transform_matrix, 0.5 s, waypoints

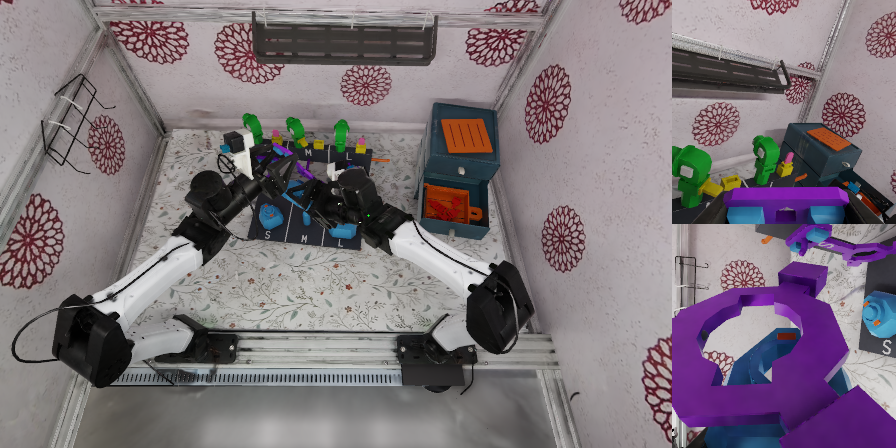R 294 40 265, 41 83 -38, 1 -43 -90, 74. L 343 73 375, 74 -66 11, -66 -69 29, 64. Camera -150 -33 972, 48 -1 -88, 0 -100 2
right matrix: 0.912 0.010 0.409 0.294 -0.367 -0.426 0.827 0.040 0.183 -0.905 -0.384 0.265; gripper: 0.074
left matrix: 0.114 -0.663 0.740 0.343 0.288 -0.691 -0.663 0.073 0.951 0.289 0.112 0.375; gripper: 0.064

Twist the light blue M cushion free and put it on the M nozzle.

right matrix: 0.881 0.014 0.473 0.267 -0.410 -0.476 0.778 -0.009 0.236 -0.879 -0.414 0.276; gripper: 0.032
left matrix: 0.114 -0.495 0.861 0.364 0.220 -0.833 -0.508 0.084 0.969 0.248 0.014 0.344; gripper: 0.023
